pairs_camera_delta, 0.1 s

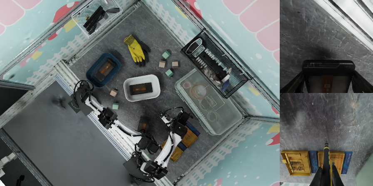R 207 208 1366, 0 7 100, 68 -74 5, 15. L 13 289 1436, -5 5 100, -98 -21 -4, 73. Camera 1517, 0 -5 -100

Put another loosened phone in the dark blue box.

R: position x=-1 y=+5 z=-10 rotation rx=+0.3 ry=+0.7 rz=+18.9 grip=-15 | L: position x=+2 y=-6 z=-48 rotation rx=-1.3 ry=+1.9 rz=-0.8 grip=-41
